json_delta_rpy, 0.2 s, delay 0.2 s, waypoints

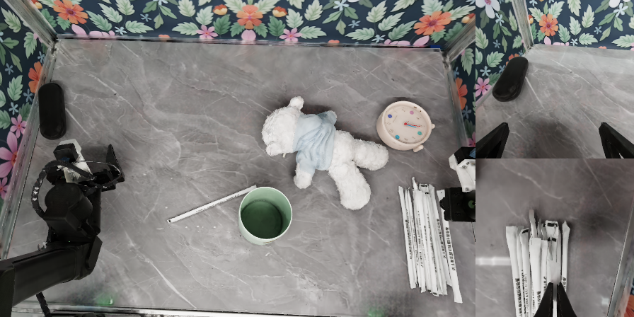R 291 -455 69, 18 2 -98, 1 -100 -2, 6. L 374 353 90, 92 26 -29, 25 -97 -6, 96. Camera 156 0 762, 31 2 -95, 4 -100 -1

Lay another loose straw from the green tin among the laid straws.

{"right": {"position": {"x": 9.3, "y": 0.8, "z": -33.7}, "rotation": {"roll": -0.9, "pitch": 0.8, "yaw": -0.9}, "grip": 0.03}, "left": {"position": {"x": 0.1, "y": 0.1, "z": 0.2}}}
